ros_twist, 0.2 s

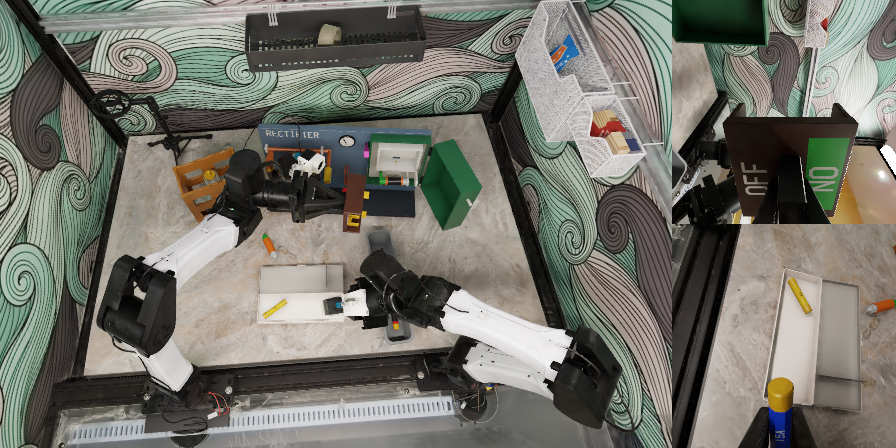R 139 -53 122, 13 65 -75, 97 6 22, 12. L 303 -51 294, -21 -98 -1, 4 -2 100, 13. Camera -103 -26 992, 46 -2 -89, -7 -100 -1

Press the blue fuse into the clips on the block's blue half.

right_twist: {linear: {x: 0.049, y: -0.103, z: 0.106}, angular: {x: 0.68, y: 0.01, z: -0.14}}
right_gripper: {position: 0.000}
left_twist: {linear: {x: 0.000, y: 0.000, z: 0.000}, angular: {x: 0.00, y: 0.00, z: 0.00}}
left_gripper: {position: 0.000}
